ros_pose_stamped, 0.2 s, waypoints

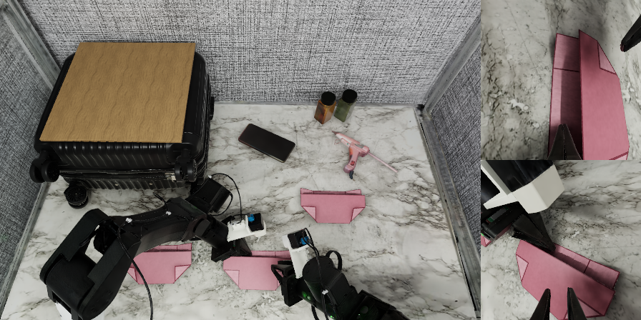R 211 -83 66, 54 57 -62, 46 -82 -35, 16. L 260 -9 15, -20 -68 -71, -96 -2 29, 0. Camera 2 -10 862, 53 2 -85, 2 -100 -1
right_pose: {position: {x: 0.2107, y: -0.0831, z: 0.0662}, orientation: {x: -0.886, y: -0.158, z: -0.351, w: 0.259}}
right_gripper: {position: 0.0162}
left_pose: {position: {x: 0.2605, y: -0.0085, z: 0.0148}, orientation: {x: 0.695, y: -0.609, z: 0.161, w: 0.347}}
left_gripper: {position: 0.0000}

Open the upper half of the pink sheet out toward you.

right_pose: {position: {x: 0.2387, y: -0.0945, z: 0.0668}, orientation: {x: -0.909, y: -0.135, z: -0.296, w: 0.261}}
right_gripper: {position: 0.0376}
left_pose: {position: {x: 0.2581, y: -0.0036, z: 0.0049}, orientation: {x: 0.708, y: -0.607, z: 0.149, w: 0.329}}
